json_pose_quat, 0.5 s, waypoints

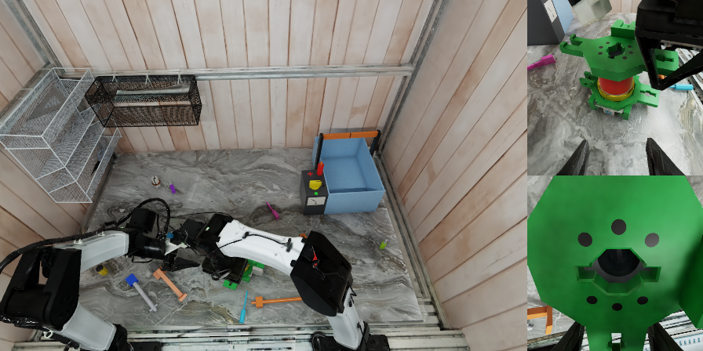R 184 21 103, 1 0 -100, -35 -94 -1, 59. L 246 120 92, -2 -90 -43, -100 3 -1, 51. Camera -115 -96 903, 63 1 -78, -2 -100 -3
{"right": {"position": [0.184, 0.021, 0.103], "rotation": [0.003, -0.984, 0.178, -0.005], "gripper": 0.059}, "left": {"position": [0.246, 0.120, 0.092], "rotation": [0.383, 0.587, -0.607, 0.375], "gripper": 0.051}}

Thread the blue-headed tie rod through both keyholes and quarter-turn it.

{"right": {"position": [0.183, 0.020, 0.123], "rotation": [0.002, -0.984, 0.178, -0.005]}, "left": {"position": [0.251, 0.128, 0.136], "rotation": [0.386, 0.636, -0.574, 0.341], "gripper": 0.052}}
